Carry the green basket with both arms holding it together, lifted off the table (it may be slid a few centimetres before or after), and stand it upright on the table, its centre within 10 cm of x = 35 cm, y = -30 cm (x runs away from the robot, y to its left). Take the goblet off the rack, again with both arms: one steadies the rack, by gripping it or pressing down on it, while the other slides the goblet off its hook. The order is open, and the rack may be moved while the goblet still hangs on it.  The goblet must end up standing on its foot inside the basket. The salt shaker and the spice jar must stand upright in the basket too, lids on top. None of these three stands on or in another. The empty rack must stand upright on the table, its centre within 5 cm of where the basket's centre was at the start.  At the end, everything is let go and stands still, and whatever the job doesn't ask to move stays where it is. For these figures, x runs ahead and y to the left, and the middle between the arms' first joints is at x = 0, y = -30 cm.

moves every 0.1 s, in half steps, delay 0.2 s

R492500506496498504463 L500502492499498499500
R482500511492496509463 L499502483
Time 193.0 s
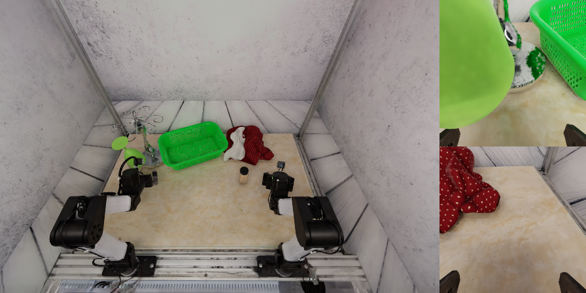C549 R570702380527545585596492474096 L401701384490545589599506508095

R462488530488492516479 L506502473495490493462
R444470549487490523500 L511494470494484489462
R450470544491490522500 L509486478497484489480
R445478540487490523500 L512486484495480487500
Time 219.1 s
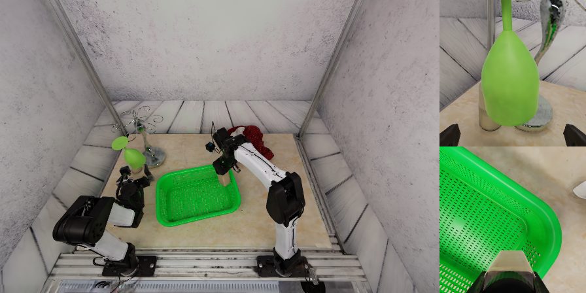C549 R495685372478595522572500570041 L396684376468503595594488532095

R457524509516516518490
R462524512516512518490
R468526514515508516490
R472504516513506515490
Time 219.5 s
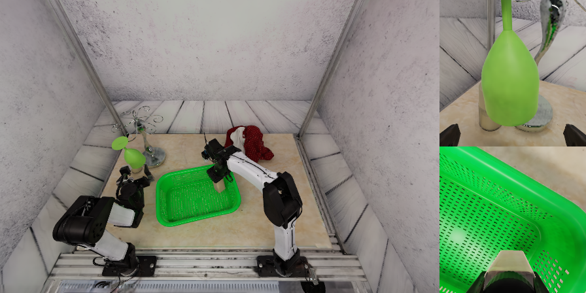C549 R491695369480594526576499564041 L396684376468503595594488532095

R473498518513502515490
R477500517512502514490
R482510511509500511490
R485512508508500510490
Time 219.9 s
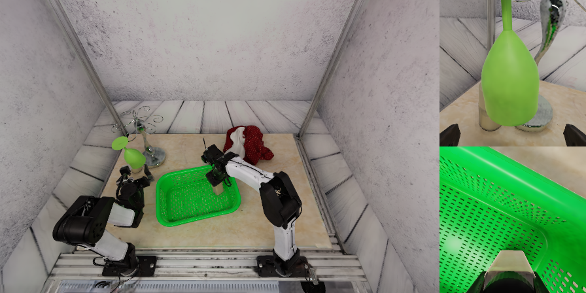C549 R490699370478593529578499563041 L396684376468503595594488532095

R487518505505500510490
R489522501502500507490
R491528498
R493534496
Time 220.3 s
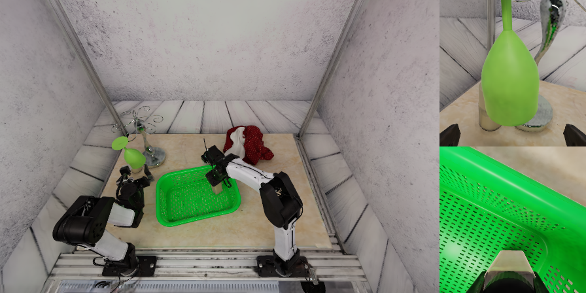C549 R489699371476592532578499563041 L396684376468503595594488532095

R495540493
R497540492
R499542489493500499490
R501542487491500498490
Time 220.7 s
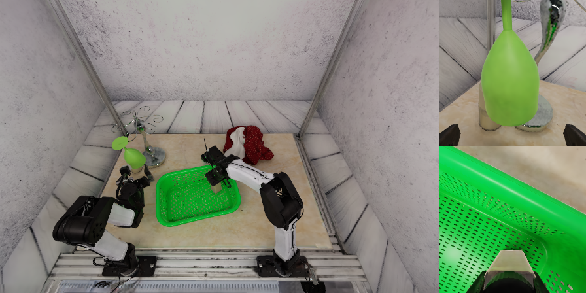C549 R488699372474590534578499563041 L396684376468503595594488532095

R502542486491500498490
R502542486491500498490
R502542486491500498536
R502542486491500498536
R503540484490500496532
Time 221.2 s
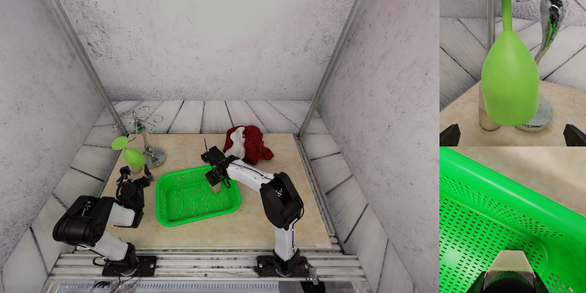C549 R488700373474590535578499563044 L396684376468503595594488532095

R497512492
R492484500502500507500
R490480502505500507500
R490480502505498507500
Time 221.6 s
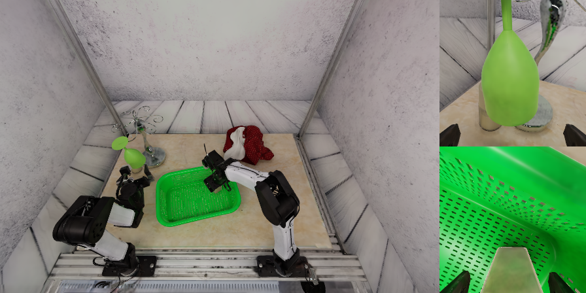C549 R489707370478593529578499562076 L396684376468503595594488532095

R493482502503498506500
R496482502
R497484500
R497486500
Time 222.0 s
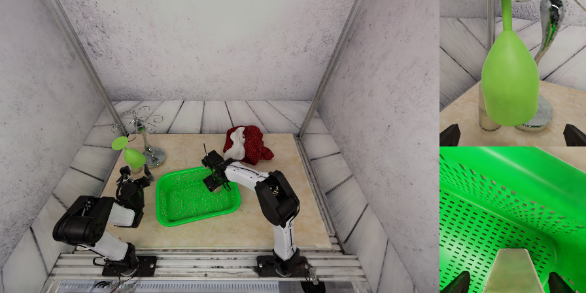C549 R489707371477592530578499562076 L396684376468503595594488532095

R499492501
hold
hold
hold
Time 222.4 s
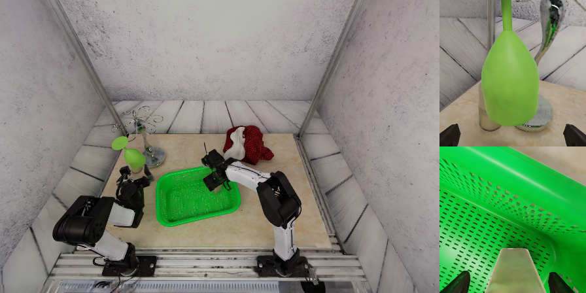C549 R488705370475592531578500563076 L396684376468503595594488532095

R506492497
R508484494500500497500
R512458487
R517436481497500497500
R521406476497502500500
R523386472497504506500
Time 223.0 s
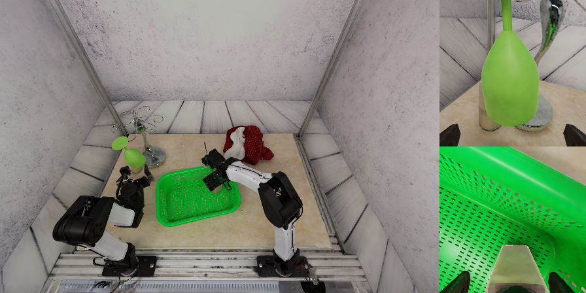C549 R489701369475592530578500563076 L396684376468503595594488532095

R524382468495506514500
R524386468491510522500
R512408481489514530484
R498426493486518539484
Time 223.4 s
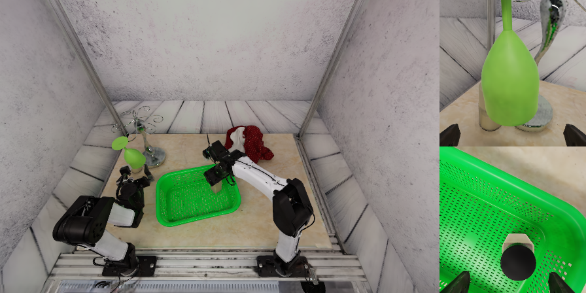C549 R491682366468589533578505562076 L396684376468503595594488532095

R476450505485520546491
R460462518485520549500
R446464530489520554500
R441464536492522557500
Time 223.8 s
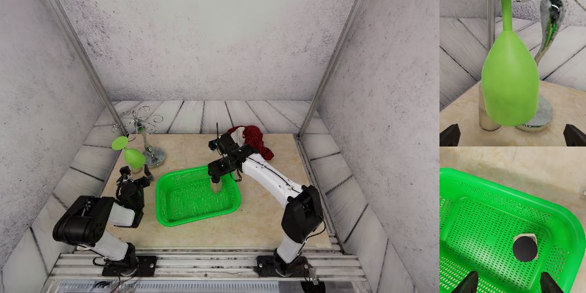C549 R490672366455583532581523554061 L396684376468503595594488532095

R441468538490522559500
R443470540490522559500
R441464544492522560500
R441462547493522558500
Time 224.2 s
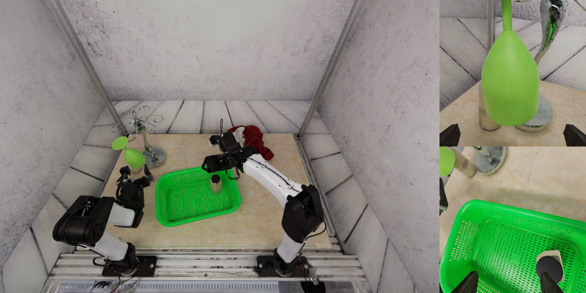C549 R482668370438571534577546544061 L396684376468503595594488532095

R441460547494522560500
R441464547494522560500
R441468547493522558500
R440468548493522558500
